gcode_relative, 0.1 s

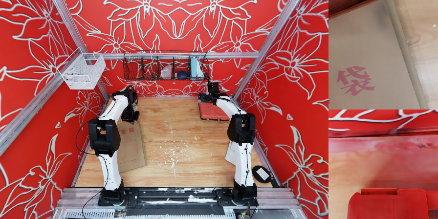R 635 -263 100, 69 -4 -72, -6 -100 0, 96. L 401 277 108, 0 0 -100, -9 -100 0, 0. Camera -59 63 787, 65 1 -76, 0 -100 -1

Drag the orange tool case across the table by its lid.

T1 G91 G1 X5.8 Y-1.5 Z-4.8 A-0.1 B0.1 C0.0 S96.9
